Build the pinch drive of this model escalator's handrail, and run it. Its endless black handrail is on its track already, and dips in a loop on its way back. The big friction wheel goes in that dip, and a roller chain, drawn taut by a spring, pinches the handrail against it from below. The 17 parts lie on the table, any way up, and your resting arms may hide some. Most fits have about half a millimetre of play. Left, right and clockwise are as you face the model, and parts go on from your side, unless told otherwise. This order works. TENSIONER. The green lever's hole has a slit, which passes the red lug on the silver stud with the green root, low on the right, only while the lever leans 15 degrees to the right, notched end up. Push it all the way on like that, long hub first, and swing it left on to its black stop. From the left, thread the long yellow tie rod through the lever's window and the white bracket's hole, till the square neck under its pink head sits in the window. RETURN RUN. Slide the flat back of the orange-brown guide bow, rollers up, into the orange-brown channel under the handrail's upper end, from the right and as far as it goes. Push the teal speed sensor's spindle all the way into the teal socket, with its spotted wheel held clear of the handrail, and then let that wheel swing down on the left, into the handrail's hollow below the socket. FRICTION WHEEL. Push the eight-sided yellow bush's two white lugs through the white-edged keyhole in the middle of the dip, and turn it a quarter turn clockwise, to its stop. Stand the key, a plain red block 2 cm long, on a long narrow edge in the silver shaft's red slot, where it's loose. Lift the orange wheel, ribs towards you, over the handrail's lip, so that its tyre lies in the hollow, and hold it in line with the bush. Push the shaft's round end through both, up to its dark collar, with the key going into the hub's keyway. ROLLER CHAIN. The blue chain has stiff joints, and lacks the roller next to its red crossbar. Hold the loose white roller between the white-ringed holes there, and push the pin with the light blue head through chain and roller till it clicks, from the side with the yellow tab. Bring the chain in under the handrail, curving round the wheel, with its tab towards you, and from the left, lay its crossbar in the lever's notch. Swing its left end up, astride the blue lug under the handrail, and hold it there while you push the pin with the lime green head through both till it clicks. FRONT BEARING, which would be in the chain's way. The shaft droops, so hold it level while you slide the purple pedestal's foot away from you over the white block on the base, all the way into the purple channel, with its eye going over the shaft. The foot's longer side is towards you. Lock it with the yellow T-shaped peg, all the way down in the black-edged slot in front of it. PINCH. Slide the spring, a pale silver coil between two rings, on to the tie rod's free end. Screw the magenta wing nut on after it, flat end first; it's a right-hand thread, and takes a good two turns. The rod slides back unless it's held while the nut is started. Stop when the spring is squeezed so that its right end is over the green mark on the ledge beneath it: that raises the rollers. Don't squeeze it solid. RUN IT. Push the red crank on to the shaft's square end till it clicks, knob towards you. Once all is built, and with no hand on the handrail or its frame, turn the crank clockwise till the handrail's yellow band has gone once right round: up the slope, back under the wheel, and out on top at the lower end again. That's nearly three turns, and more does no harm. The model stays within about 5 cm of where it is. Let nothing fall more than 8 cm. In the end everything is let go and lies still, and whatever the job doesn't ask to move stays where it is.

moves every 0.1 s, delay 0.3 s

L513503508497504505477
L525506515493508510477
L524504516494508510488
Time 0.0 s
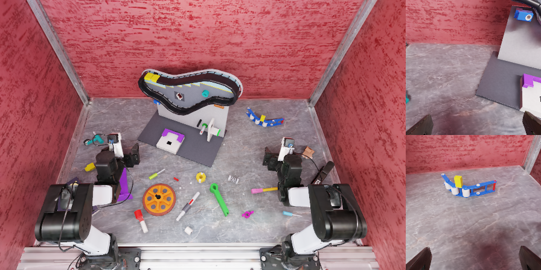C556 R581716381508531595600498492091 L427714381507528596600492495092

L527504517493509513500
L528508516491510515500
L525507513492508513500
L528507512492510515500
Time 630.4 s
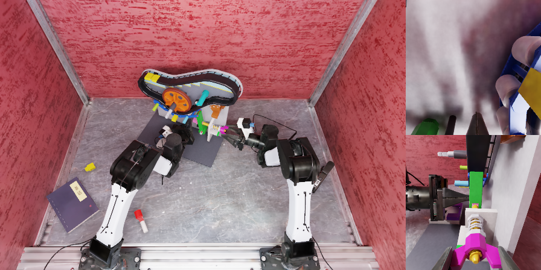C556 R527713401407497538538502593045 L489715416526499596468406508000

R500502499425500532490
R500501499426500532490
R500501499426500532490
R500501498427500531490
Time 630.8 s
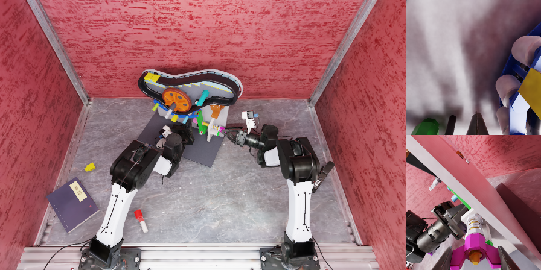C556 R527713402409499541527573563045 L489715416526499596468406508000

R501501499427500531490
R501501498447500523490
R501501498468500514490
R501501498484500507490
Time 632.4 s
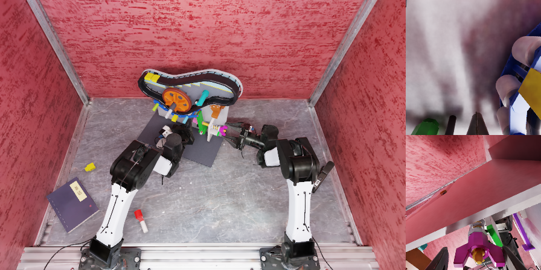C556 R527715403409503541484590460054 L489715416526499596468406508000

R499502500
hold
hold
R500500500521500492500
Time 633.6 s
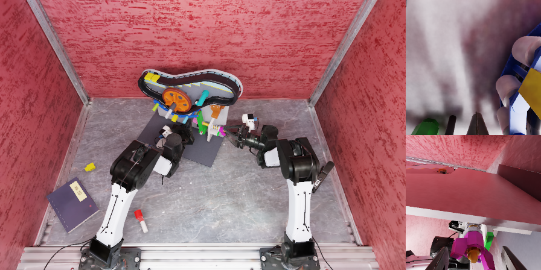C556 R527715402409501542513595528054 L489715416526499596468406508000

R500499501577500469500
R500499501577500469500
R500499501576500469500
R500499501576500469500
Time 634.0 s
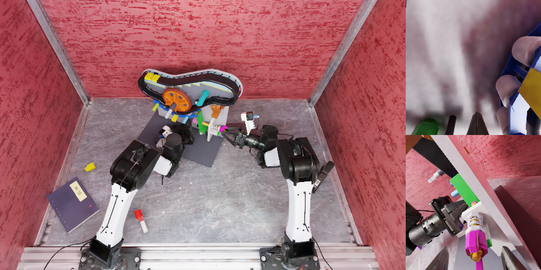C556 R527714401408498539534546582054 L489715416526499596468406508000

R500499501576500469500
R500499501575500469500
R500499501575500469500
R500499501554500478500
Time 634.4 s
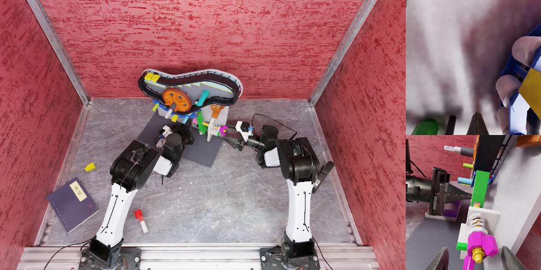C556 R526714400407497536535468588054 L489715416526499596468406508000

R500499501533500486500
R500499501516500493500
R500499501507500497500
hold
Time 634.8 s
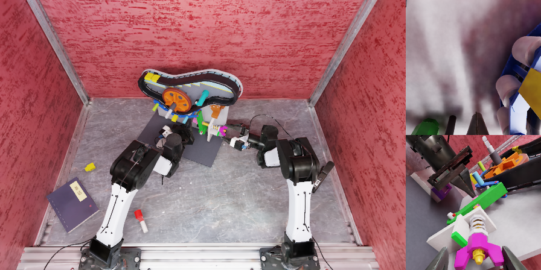C556 R526715399406499533518415549054 L489715416526499596468406508000

hold
hold
hold
hold
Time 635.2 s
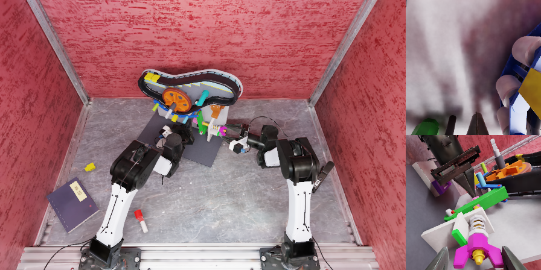C556 R526715399406499533514409539054 L489715416526499596468406508000

hold
R500498501
R500498501
R500498502
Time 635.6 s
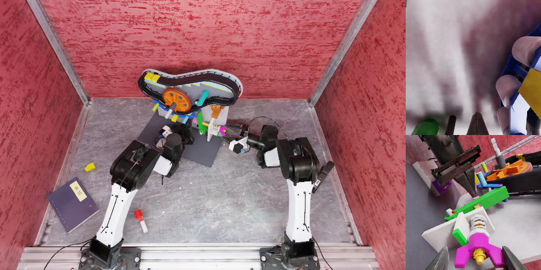C556 R526715399406500533514409539054 L489715416526499596468406508000

R500498502
R500499502
hold
R500501501500500500460
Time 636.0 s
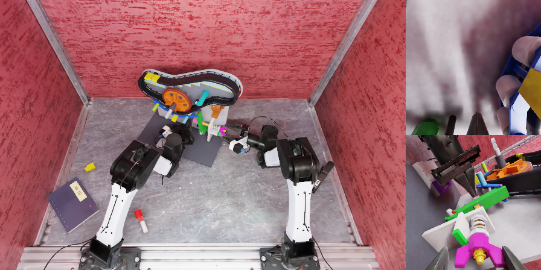C556 R526715399406500533514410540054 L489715416526499596468406508000

R500501501500500500460
R500501500500500500460
R500501500500500500460
R500501500500500500460
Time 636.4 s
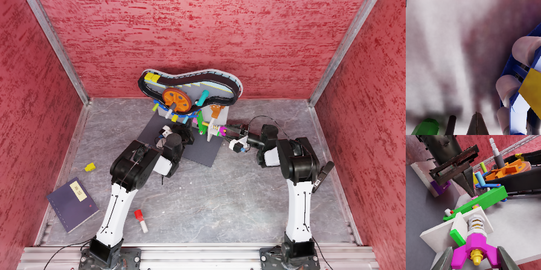C556 R526715399406499533515410540045 L489715416526499596468406508000

R500501500483500507490
R500501500466500514490
R500501500452500520490
R500501500445500523490
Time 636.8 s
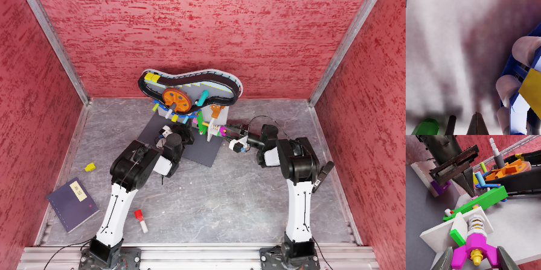C556 R526715399406499533515410541045 L489715416526499596468406508000

R500501500441500525490
R500501500439501526490
R500501500438501526490
R501501500438501526490
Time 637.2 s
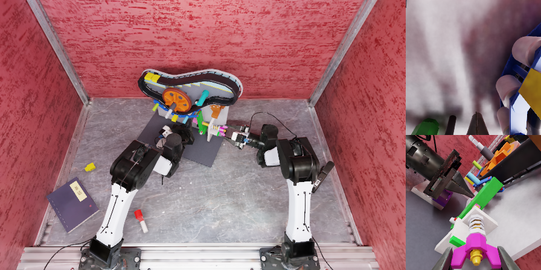C556 R526714400406498534528438573045 L489715416526499596468406508000

R501501500455500519490
R501502499472500512490
R501501500486501506490
R501502500493501503490
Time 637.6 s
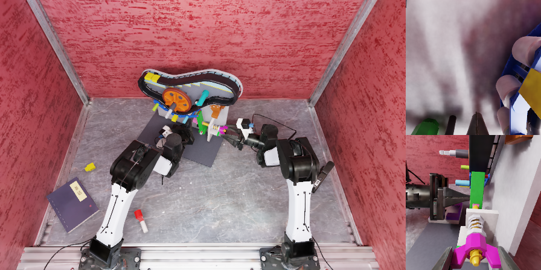C556 R526713401407497537537495593045 L489715416526499596468406508000

R501501500496501502490
R501502499497500501490
R501502499
hold
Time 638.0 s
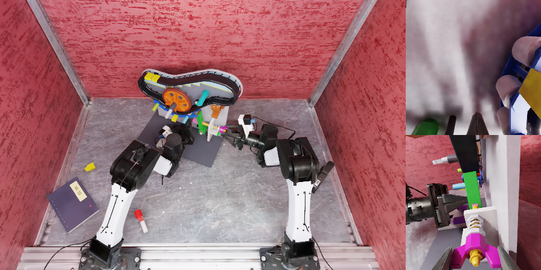C556 R526713401407497538537514592045 L489715416526499596468406508000

hold
hold
hold
hold
